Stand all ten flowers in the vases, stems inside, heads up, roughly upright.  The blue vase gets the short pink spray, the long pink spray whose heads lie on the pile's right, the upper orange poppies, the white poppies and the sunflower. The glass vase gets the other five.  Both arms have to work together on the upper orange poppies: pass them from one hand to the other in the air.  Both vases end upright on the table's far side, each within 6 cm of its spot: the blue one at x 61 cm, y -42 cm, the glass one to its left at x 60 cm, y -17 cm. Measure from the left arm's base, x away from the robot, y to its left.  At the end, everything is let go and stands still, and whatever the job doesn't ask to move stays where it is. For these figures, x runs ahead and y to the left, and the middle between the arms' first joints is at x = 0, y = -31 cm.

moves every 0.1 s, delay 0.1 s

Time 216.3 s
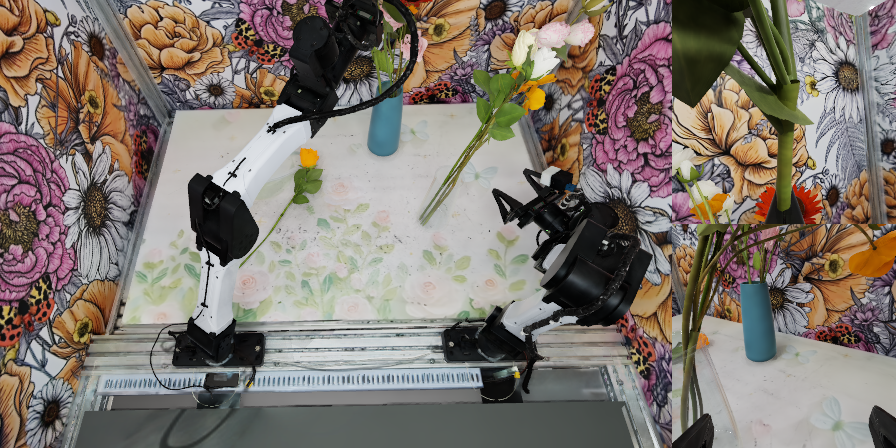C561 R592678376445501583583501555095 L517594424552461576585510447000

L512536503
L513532502
L514529503504500499500
L517532508503501500500
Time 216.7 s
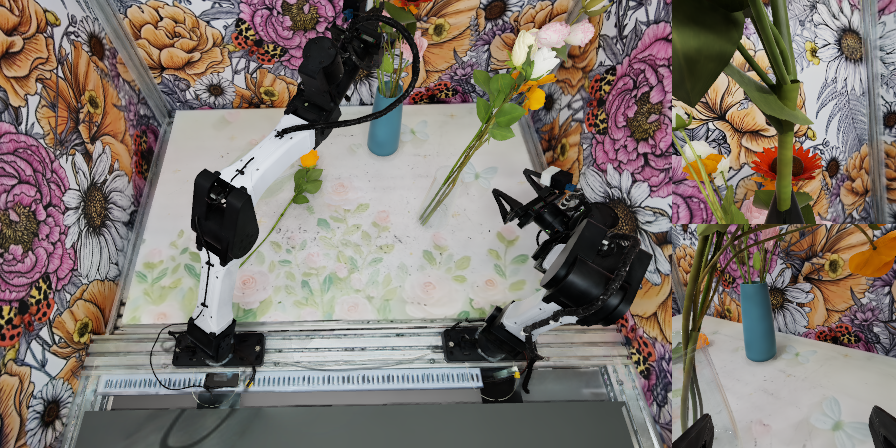C561 R592678376445501583583501555095 L518605427552465578585511448000

L522542514501501502500
L521539512
L523541514497501504500
L524537513497501504500
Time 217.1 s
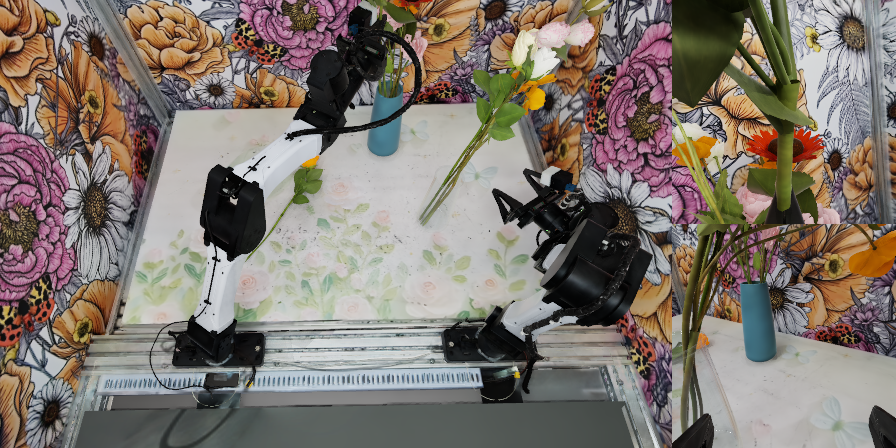C561 R592678376445501583583501555095 L521616432552467579585511448000

L520525509499501503500
L522528512497502504500
L524531515495502506500
L521524511496502505500
